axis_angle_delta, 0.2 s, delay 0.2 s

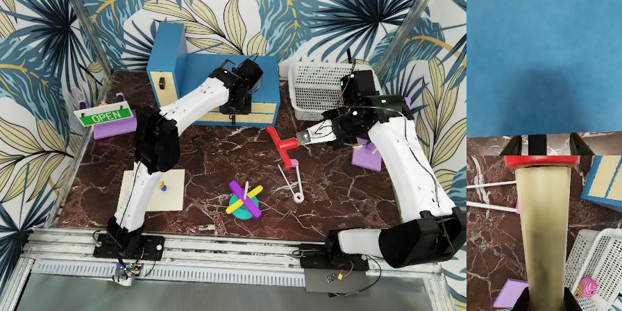R 282 -244 234, 39 14 -91, 85 32 42, 21. L 455 8 129, 47 -3 -88, 0 -100 3, 38. Camera -173 6 848, 52 0 -86, 4 -100 2

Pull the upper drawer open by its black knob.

right position: 0.0 0.0 0.0; rotation: -0.87 -0.50 0.03 0.1; gripper: 0.0
left position: 0.4 0.6 -1.1; rotation: 0.95 0.19 0.24 2.1; gripper: 3.7
